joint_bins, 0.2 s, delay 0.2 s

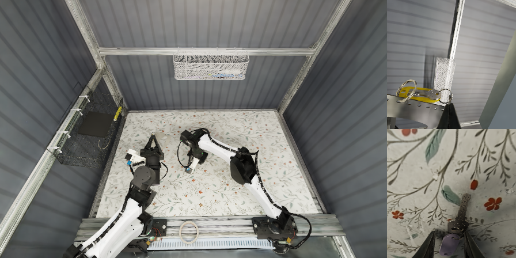R joints 47 146 131 -77 1 -103, 330 46 17, -2 -4 -100, 51 86 -4, 35. L joints -29 42 22 35 -33 -92, 295 246 319, 97 8 21, -22 16 96, 2. Camera -104 78 900, 61 -1 -79, -2 -100 0

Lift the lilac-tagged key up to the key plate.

128 127 126 130 128 128 96 128 128 128 128 128 128 0
